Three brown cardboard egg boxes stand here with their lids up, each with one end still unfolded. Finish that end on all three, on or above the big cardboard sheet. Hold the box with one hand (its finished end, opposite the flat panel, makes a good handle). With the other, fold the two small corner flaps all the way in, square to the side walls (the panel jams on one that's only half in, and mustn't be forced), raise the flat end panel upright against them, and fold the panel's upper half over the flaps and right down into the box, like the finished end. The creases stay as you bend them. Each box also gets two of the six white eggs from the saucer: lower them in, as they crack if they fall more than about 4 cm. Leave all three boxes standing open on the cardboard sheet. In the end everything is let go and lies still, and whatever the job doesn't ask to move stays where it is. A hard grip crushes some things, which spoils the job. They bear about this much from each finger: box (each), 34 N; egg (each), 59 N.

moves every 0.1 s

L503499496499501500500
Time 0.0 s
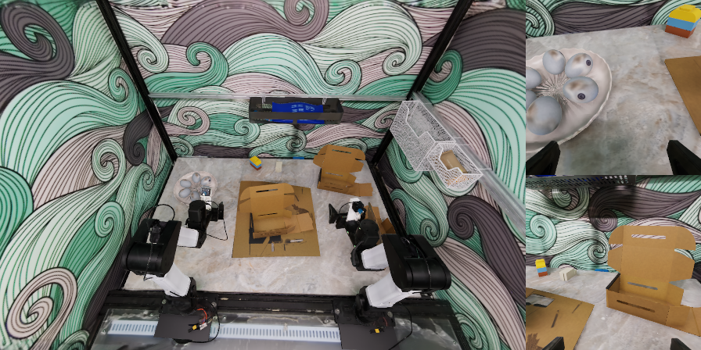C549 R582686374488510599599500512093 L441702386503543590599508493093

L506498492497501500500
L513496480493502499500
L521493469490504499500
L525495461488504497482
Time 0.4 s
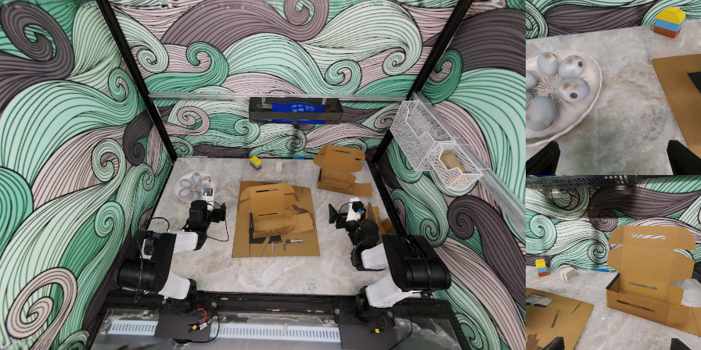C549 R582686374488510599599500512093 L447697381507545589599507489089

L525502457484503497482
L523511455481501497490
L514516466483499498500
L514512468485498498485
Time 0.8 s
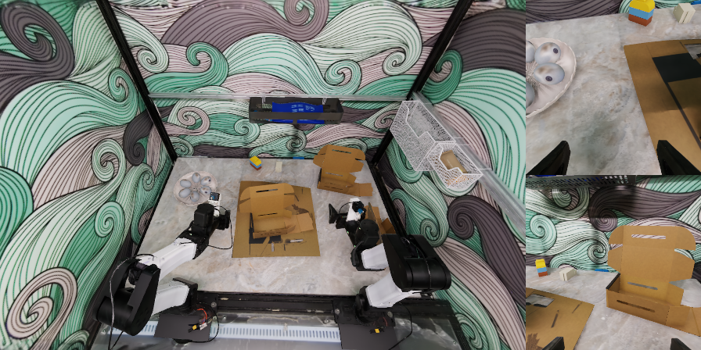C549 R582686374488510599599500512093 L455696370513554583599503483072

L517506469487496497485
L526497467489497495492
L518493478493496495500
L517494481493492497500
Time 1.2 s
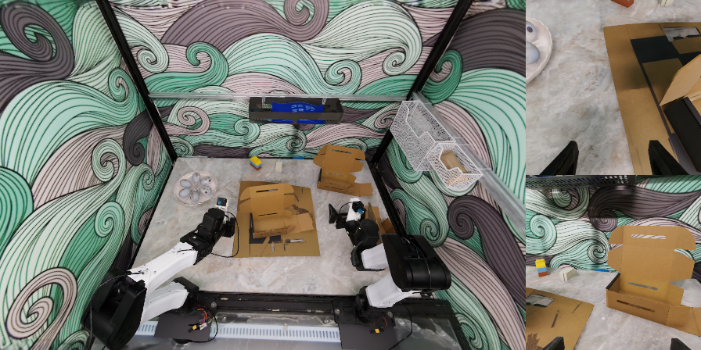C549 R582686374488510599599500512093 L464696361516561577598498481061

L521496481493490498500
L530492479493489498500
L517494487495489498500
L513495490495484501500
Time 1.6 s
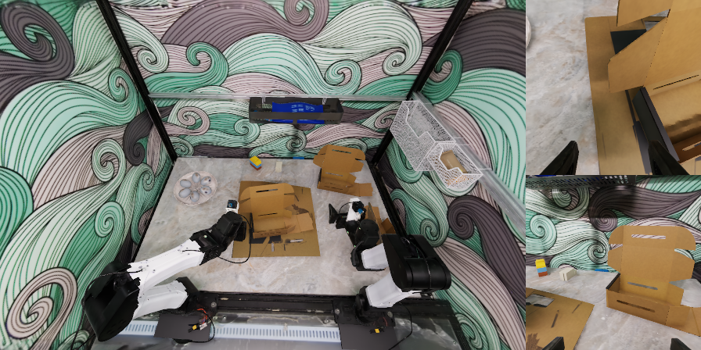C549 R582686374488510599599500512093 L474694355515565574599495484061

L515496490494482503500
L525494489494483503500
L517493492496484502500
L507496494497484503500
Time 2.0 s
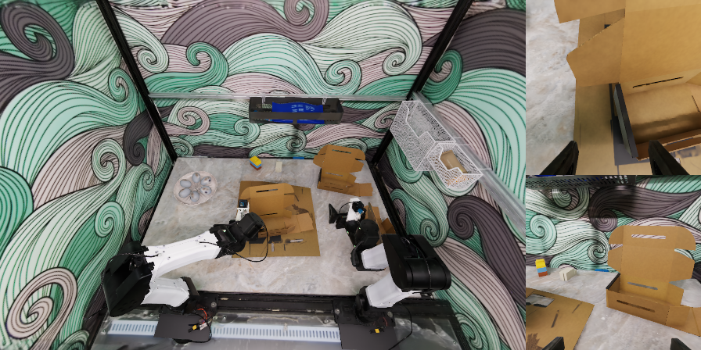C549 R582686374488510599599500512093 L485692353507570571600495495061

L502498494497486504500
L505497494498488505500
L504497495498490504500
L502497496499491504500
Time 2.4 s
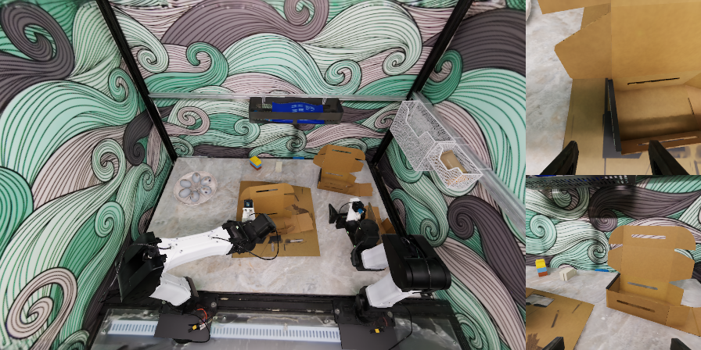C549 R582686374488510599599500512093 L489691351500572569600497503061

L499498497499492504500
L497498497500493504500
L497498497500494504485
L499497497500494504485
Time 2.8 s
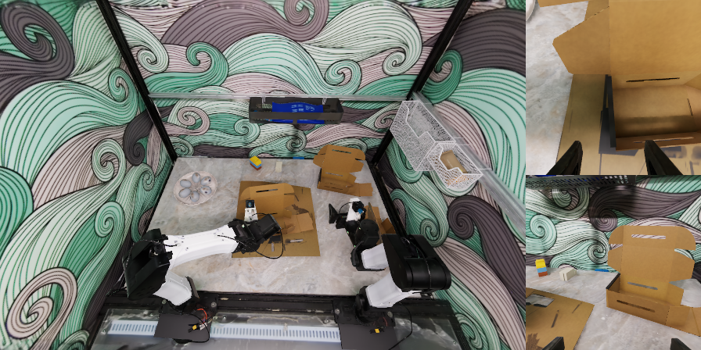C549 R582686374488510599599500512093 L491691350497573568600497508051

L501497498499495504492
L500497499500495504500
L497498499500496504500
L494499498501497504500
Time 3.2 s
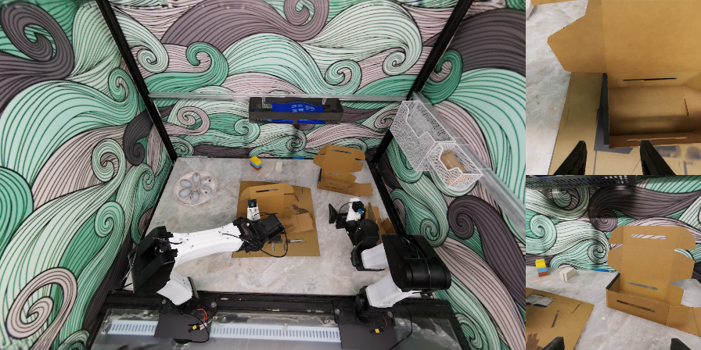C549 R582686374488510599599500512093 L492691350495574567599498510047

L494498499501498504500
L494498499501498504500
L494498500501498504500
L496498500501498503500
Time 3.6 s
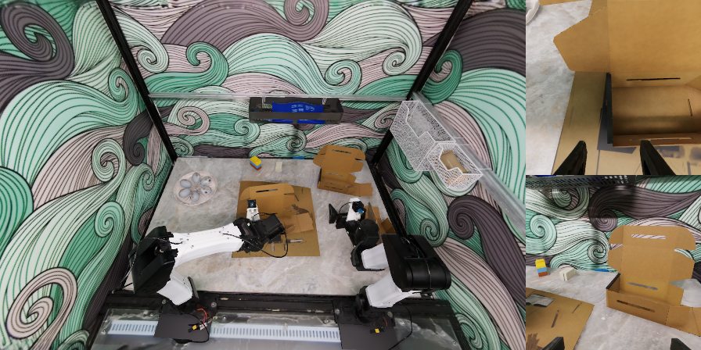C549 R582686374488510599599500512093 L491690350493574567599500511047

L498499500
hold
hold
hold
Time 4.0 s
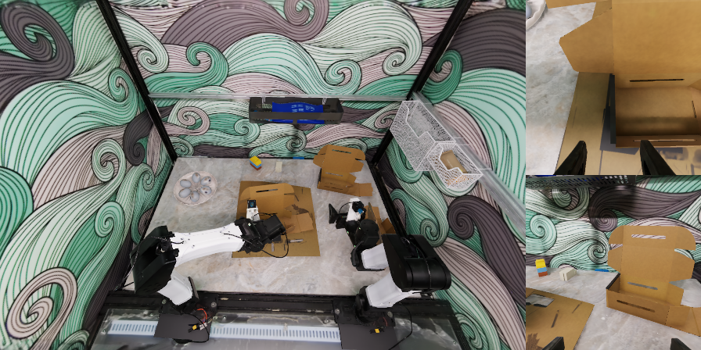C549 R582686374488510599599500512093 L491690350491573568599501512047

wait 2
L500503502
L499505504
L498512510
L498519515
L495527519499499500500
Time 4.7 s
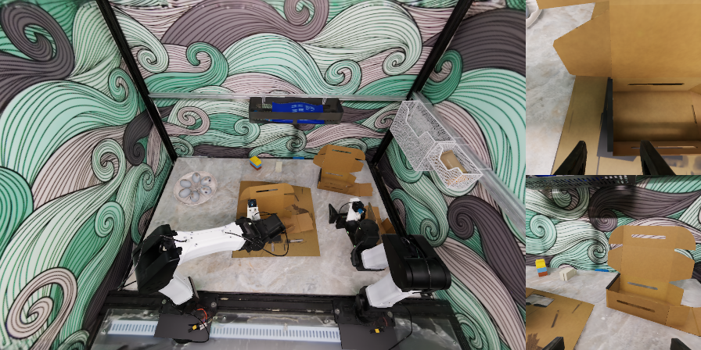C549 R582686374488510599599500512093 L491693352490573568599501513047

L495530520
L498527517
L500523514499502498500
L501520511500503498500
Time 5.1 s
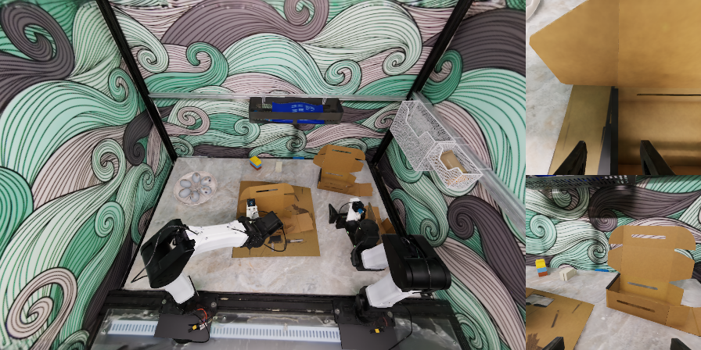C549 R582686374488510599599500512093 L489700357488572568599502516047

L501518510499503498500
L500516507499503498500
L500513505499502498500
L500510502498502499467
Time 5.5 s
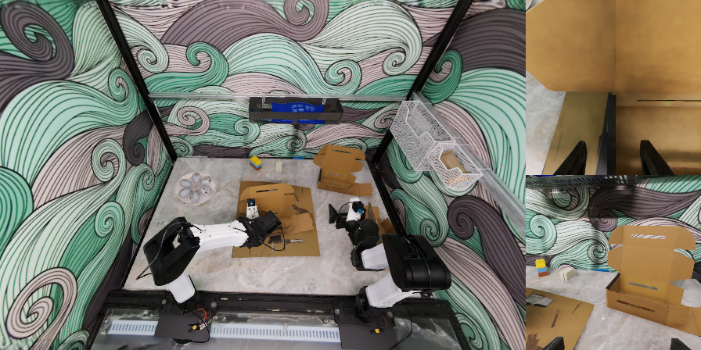C549 R582686374488510599599500512093 L490702360489572569599501515039

L500508501498502499467
L499507500498502499483
L499506500
L498507500
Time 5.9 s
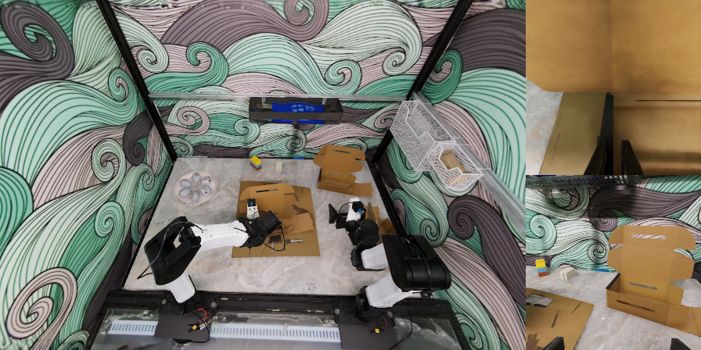C549 R582686374488510599599500512093 L490703360490572568599500514014

L498506500
L499503499499501500492
L500501500499501500492
hold
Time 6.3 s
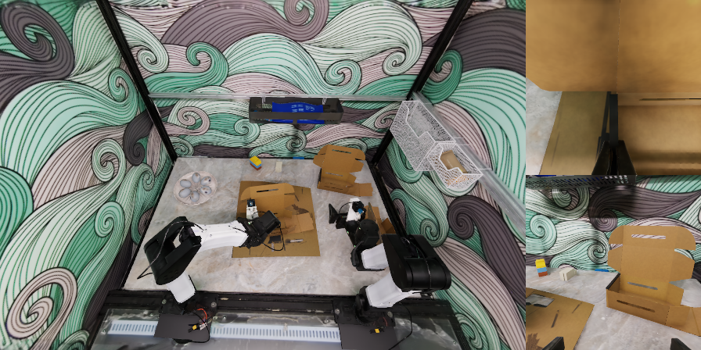C549 R582686374488510599599500512093 L490704360491573568599500513006

hold
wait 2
R497499498500498500500 L500497499500500500506
R493498496499496499500 L500494499
R483495489498491499500 L499486499
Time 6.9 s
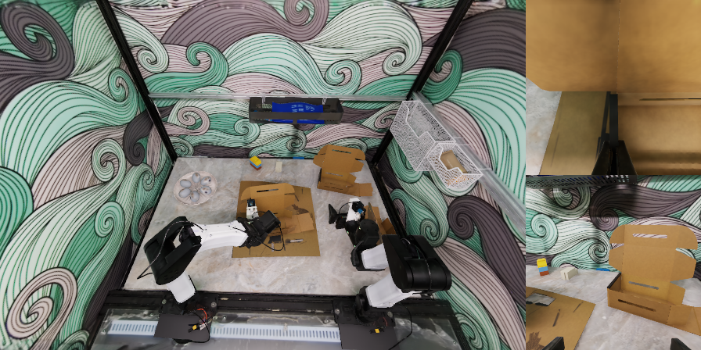C549 R582686373486511599599500514093 L490704360491573568599500513006

R474492483498486498500 L498477499500501500500
R466492477496482496500 L494468498500504500500
R458496474494478495500 L492460499501507499500
R463503477492480495500 L493462500502506499500
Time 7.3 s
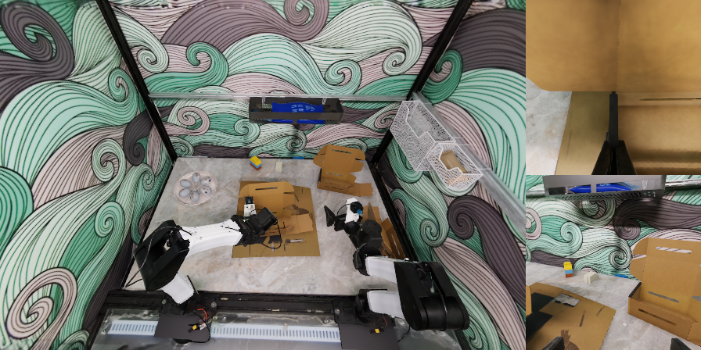C549 R573678368471508595596498529093 L487698359493574567600500509006

R462508477490479495500 L488463498502511500500
R461511477489477494500 L483466495501515501500
R467507481491481495500 L485472496500514501500
R466500483493479495500 L482472493500517502500
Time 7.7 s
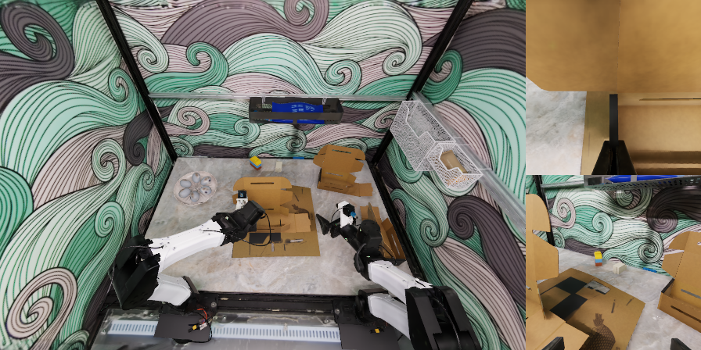C549 R563680361454517587588497547093 L482687359502573569600499498006

R464498482493477495500 L481475491499521503500
R458496479493473495500 L478476490499522503500
R456494476494471494500 L481475490500522501500
R455495473494470494500 L491482491500519501500
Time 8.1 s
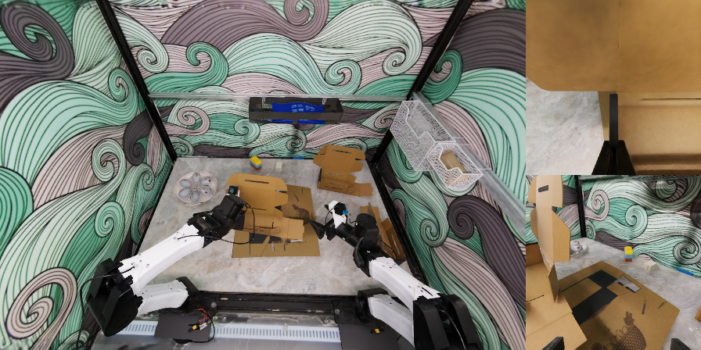C549 R552678357436525573575497567093 L474679357513572568598500482006

R455496471493470494500 L496490492499515502500
R468497477495478496500 L501496493499511502500
R469498476495479496500 L502497496499506501500
R471500477495480496500 L503496498501504499500
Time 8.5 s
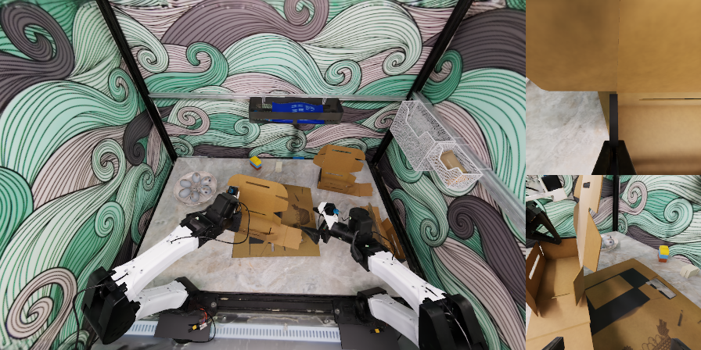C549 R541677350423531555558498582093 L473679355518575564596502472006

R469497477496480496500 L502494499
R473495480497482497500 L502493500
R478496482498485497500 L501493501502500498500
R482496484498487497500 L501493501
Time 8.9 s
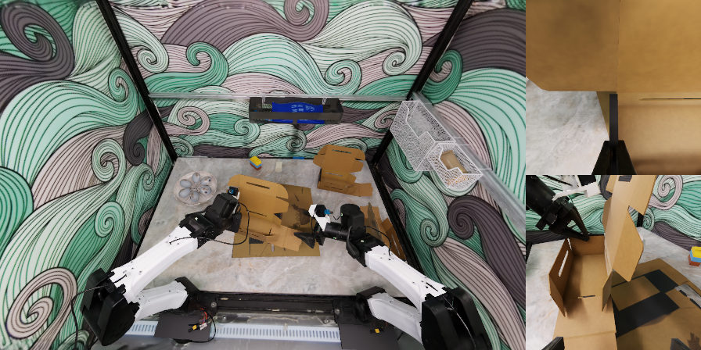C549 R534677345416535541544500590093 L473679355519574564595502470006

R485496487498489498500 L501495501
R487495489499491499500 L501496501
R489496491499493499500 L501496501
R490495492500493499500 L501497502
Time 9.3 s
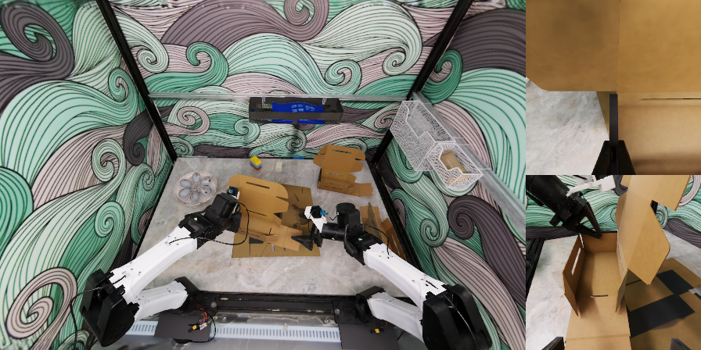C549 R531677342414538535538501592093 L473679355519574564595501470006

R490493493500493500500 L501497502
R489493493500492500500 L501497501
R489494492500492500500 L501497501
R491494493500494500500 L501497502
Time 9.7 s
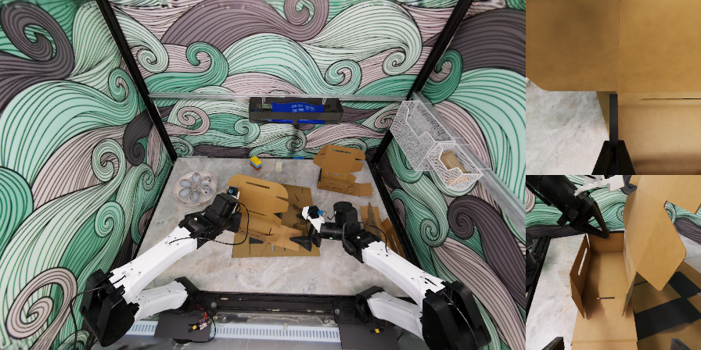C549 R529677341413539531534502594093 L473679355519574565595501470006

R493494495501495500500 L501497501
R495494496501496500500 L501498501
R496493497501496501500
R496493497501497501500
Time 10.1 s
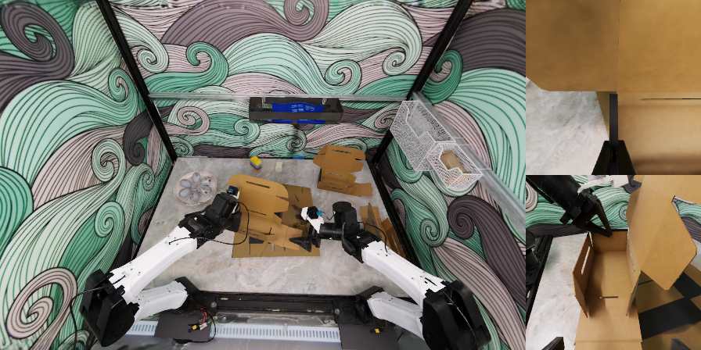C549 R528677341413539530533502594093 L473678355519574565595501470006

R496493498501497501500
R496494498
R497496498
R499499499
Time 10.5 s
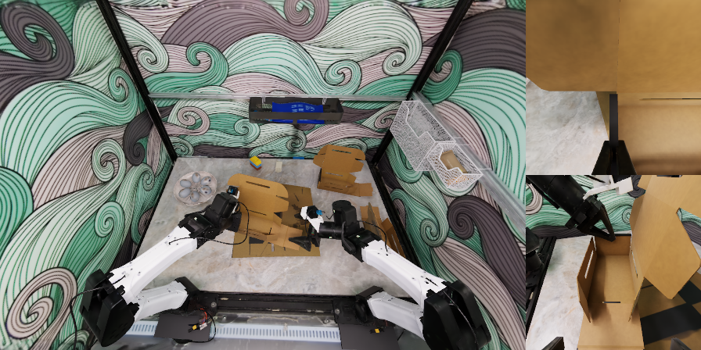C549 R527675340412538528531501595093 L473678355519574565596501470006

hold
hold
hold
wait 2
R494504499
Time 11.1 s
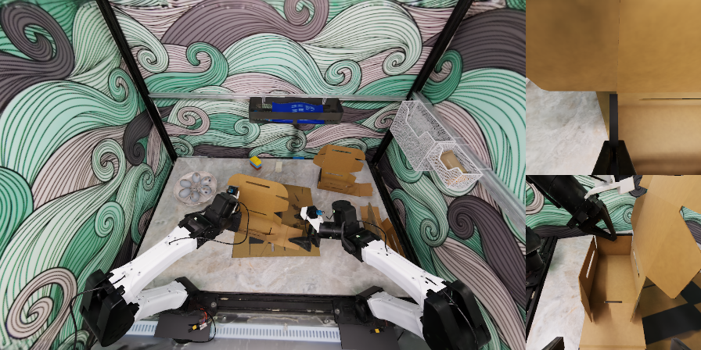C549 R527675340412538527530501595093 L473678355519574565596501471006

R487509498501502500500
R478514502
R475519507500504500500
R484517510499505500500
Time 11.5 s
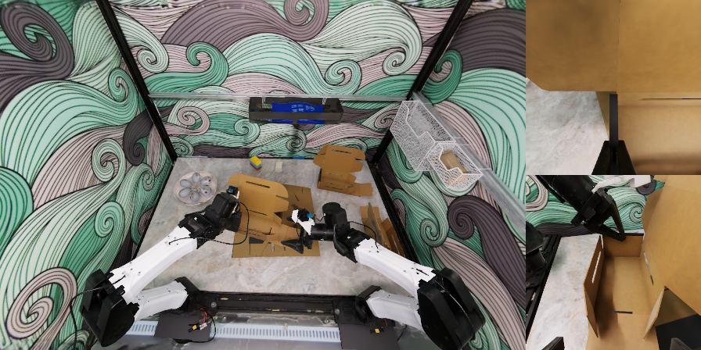C549 R519679339411539524527501596093 L473678355519574565596501471006

R486511512500506501500
R486505512501505502500
R488505509501504502500
R489503508501504501495
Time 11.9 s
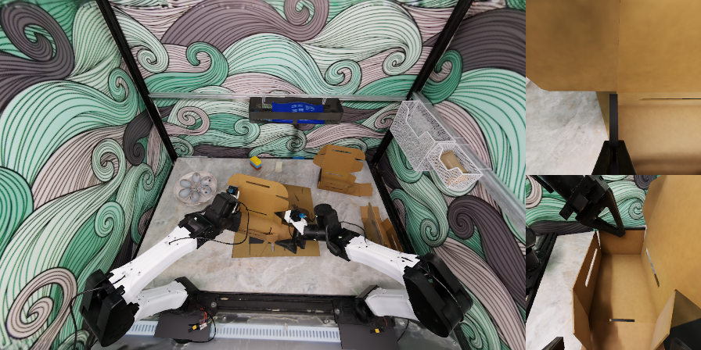C549 R515682341412540525528502596092 L473678355519574565596501471006

R490497509502504502495
R489496509502504502491
R489496510502504502491
R493495509501504502491
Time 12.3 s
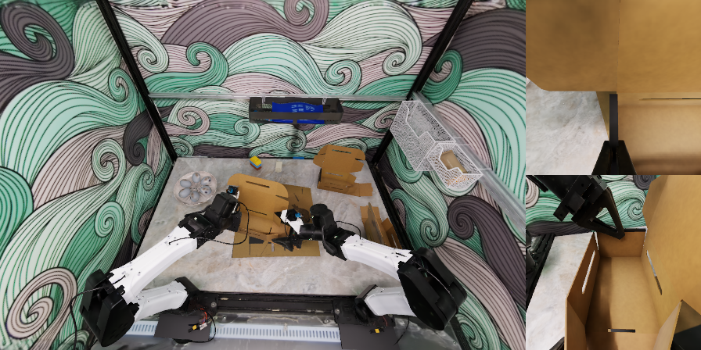C549 R512683342412539526529501596081 L473678355519573565596501471006

R493494508501504502491
R492494508501503502491
R491495507501503501491
R492495507501503501491
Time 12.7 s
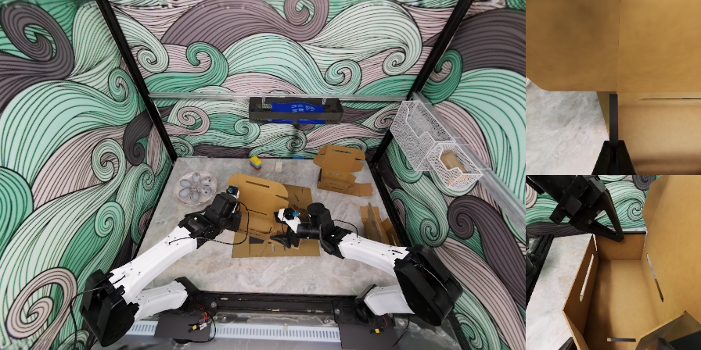C549 R510682343412539526529501596068 L473678355519573565596501471006

R493494507501503501491
R495495506501503502491
R497496506501503501491
R498497505501503501491
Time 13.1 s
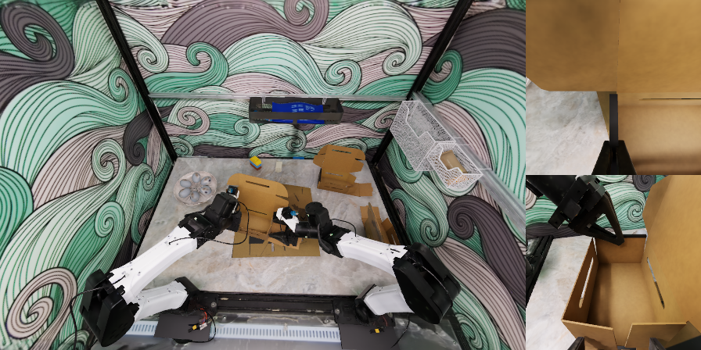C549 R509682343412539526529501596055 L473678356519573565596501471006

R499497505501503501491
R499498504501503501491
R499498504500503501491
R499498503500503501491
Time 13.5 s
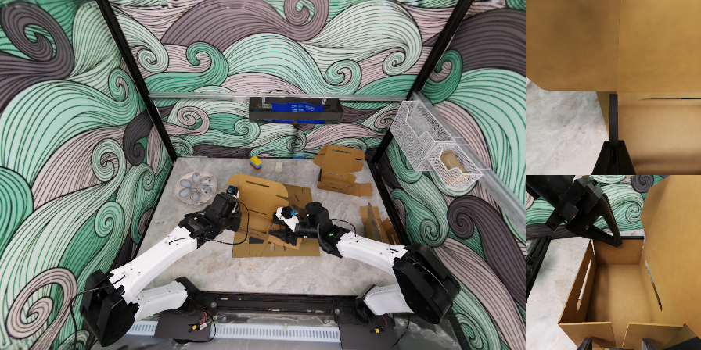C549 R508681344412539528530500595042 L473678355519573565596501471006

R500499502500502501491
R500499502500501501491
R500500500500500500493
hold
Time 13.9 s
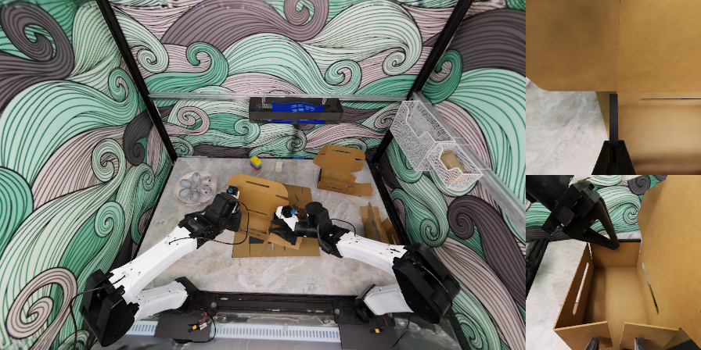C549 R508681344412538529532500595032 L473678355519573565596501471006

hold
hold
hold
hold
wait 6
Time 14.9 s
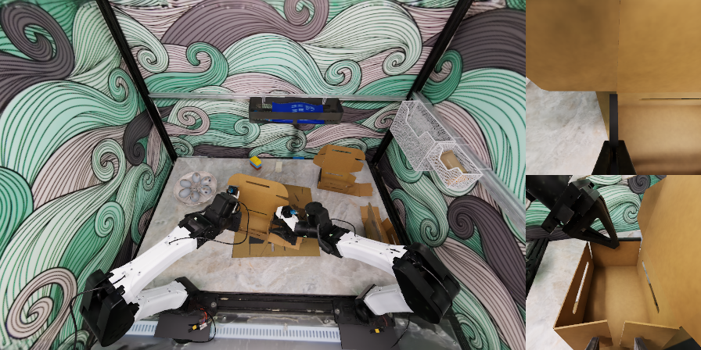C549 R508681344412538529532501595031 L473678355519573565596501471006

hold
hold
hold
R504497498508497499500
R509495495515495498500
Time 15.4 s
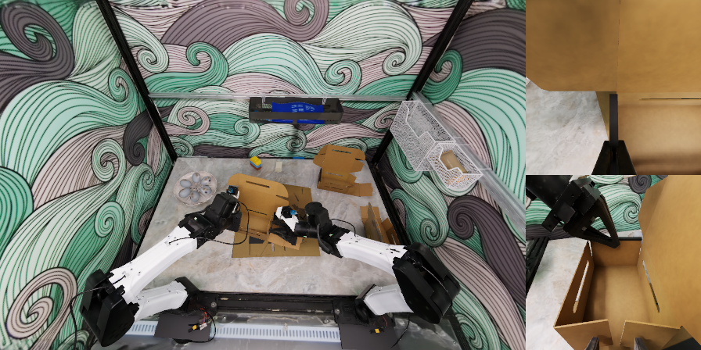C549 R508681344412538529531498595031 L473678355519573565596501471006

R522493490521492496500
R534492485525490495500
R542494483524490495495
R544500481522490495495
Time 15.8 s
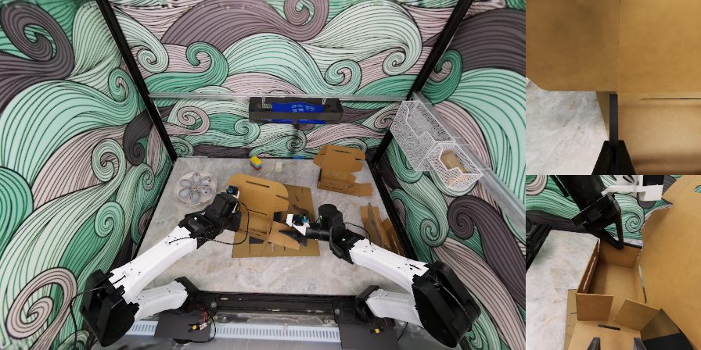C549 R518676341411534532524475594028 L473678355519573565596501471006

R542506479518490494491
R541512478517490494491
R540515476516489494493
R541518475515489495500
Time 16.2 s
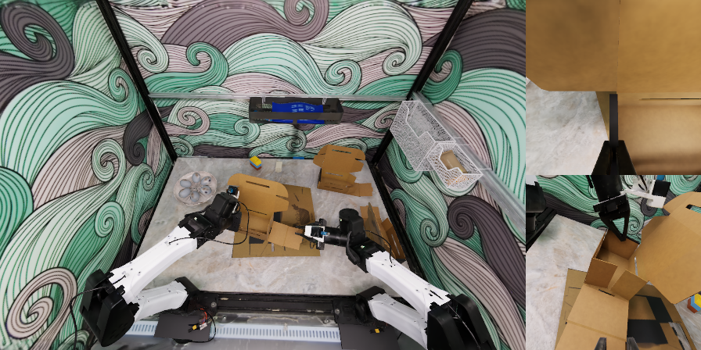C549 R533677338412532534518456588018 L473678355519573565596501471006

R527516478510490496500
R521524479511489497495
R519533480513488496495
R522537483513490497493
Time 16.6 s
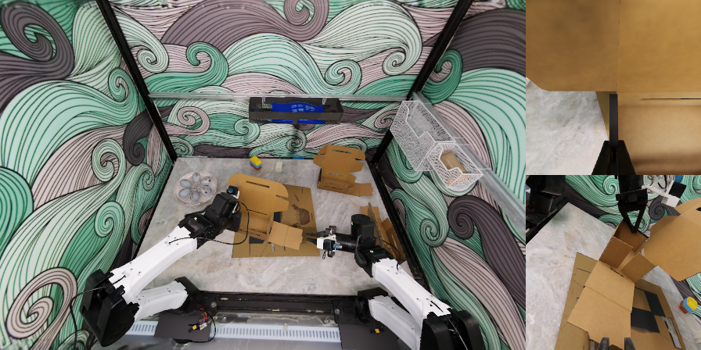C549 R541683334411531533511444582013 L473678355519573565596501471006

R511539489517490497494
R498540492521488497495
R493532495520490498500
R482521504523491498500
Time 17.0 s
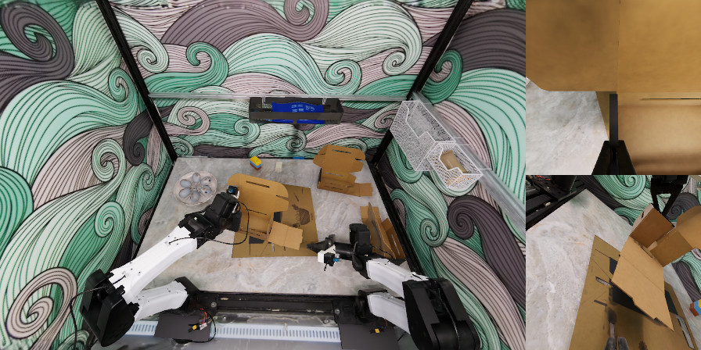C549 R542698331410532528501436577004 L473678355519573565596501471006

R472509511527492498500 L501500500
R470504514527494498500
R468500518527498497500 L501500500500501500500
R466494520528500497500 L502499501
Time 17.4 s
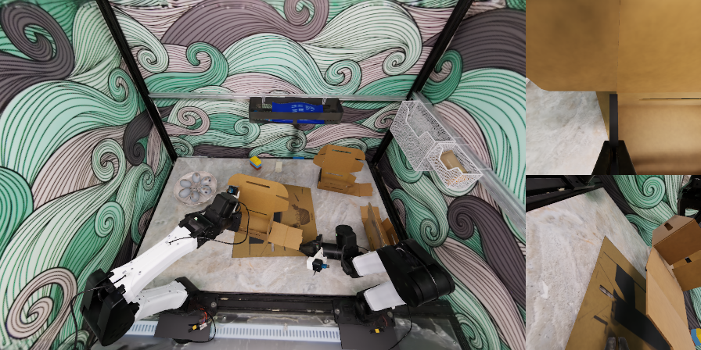C549 R532703333408531524490422562004 L473678355519574565596501471006

R467492519525501498500 L503499500500502500500
R473485520527502497500 L505499500500503500500
R478480519528503496500 L507498500500504500500
R487474511526502489500 L509499500500506499500
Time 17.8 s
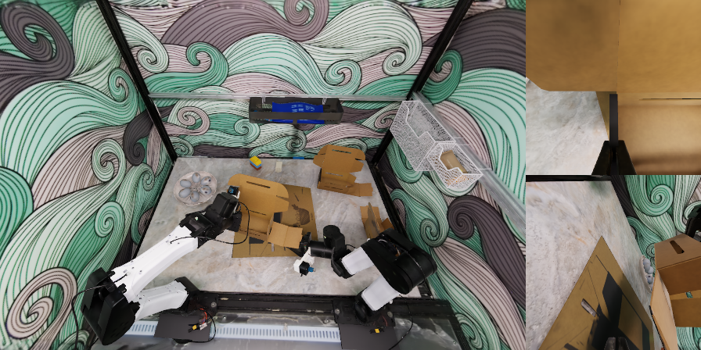C549 R522700335408529528485411542004 L474679355519574564595501470006

R496471505523501483500 L511500500500507499500
R502477501513502477500 L512502500500507499500
R504495497502503471500 L512505501501507499500
R506524494490504465517 L512509501501507499500
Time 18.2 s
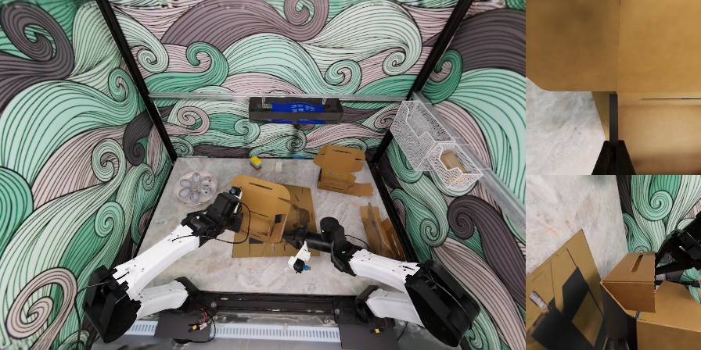C549 R518685337411530534476405521004 L475680355521575563594501467006

R510540492485505463517 L512514500501507499500
R514544492484504463528 L510520499501506499500
R515542492485504464519 L509523499500505499500
R517536493486503466528 L508523499501504499500
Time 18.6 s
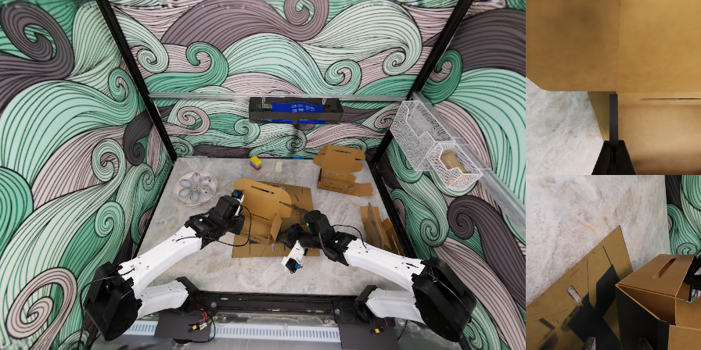C549 R517692336428563529446423533042 L476685356522575562593502464006

R518530491487502467519 L508522500501504498500
R522522491487501468527 L507522500502504498500
R524516489487500468518 L507521501502503498500
R525508488487499468521 L506519501502503498500
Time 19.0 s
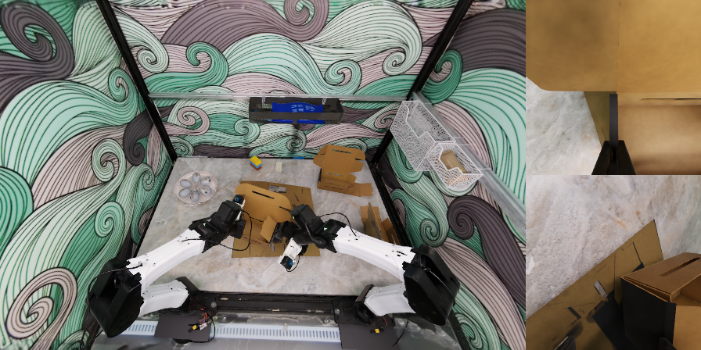C549 R519695336448582522428444540076 L476692355523576561593502463006

R525503486487499467512 L506517502502503498500
R521498487486498466507 L506514501502503498500
R518494488485498466500 L506513501502503498500
R511495492485498466500 L505510501502502498500
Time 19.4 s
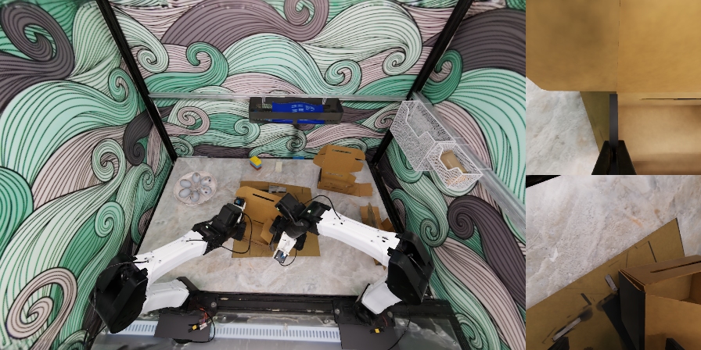C549 R517690337470595513415468542084 L477697356523575562593501463006

R506497493485498466500 L505508500502502498500
R504508494487498471500 L504505500501502499500
R505517494489498476500 L504503499
R513530491491499482500 L504503498
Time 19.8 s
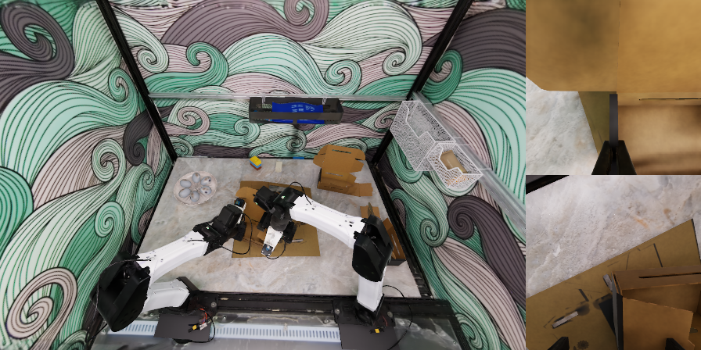C549 R511691339490599504409489540084 L477698356524575562593501463006

R514534492494500487500 L504503498
R513528492496501491500 L504503498
R510528494496501493495 L503503498
R506528496497501495495 L502503498
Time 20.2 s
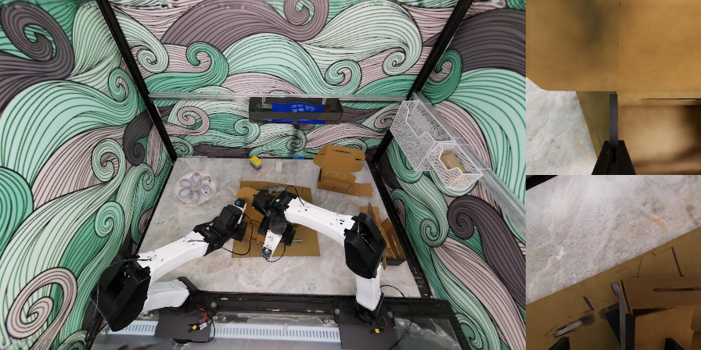C549 R512697338495600502409494540083 L478698356525574562593501462006

R506529497497501495491 L501502499
R507525495497501495492
R504519497497501495491
R502515497497501495491
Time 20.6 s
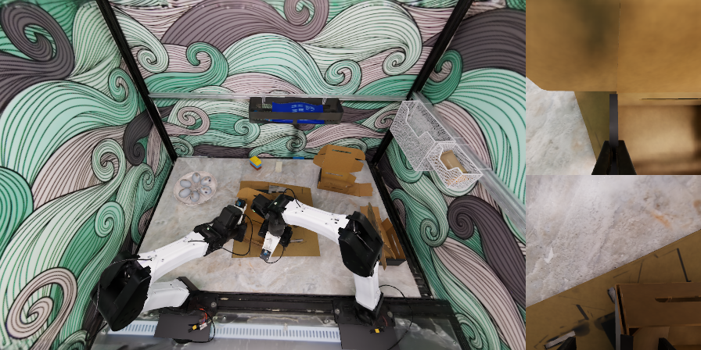C549 R511702339495600502409494540070 L478698356525574562592501461006

R502514497497501495491
R500510498497501496491
R498505500498501496491
R499504500498502496491
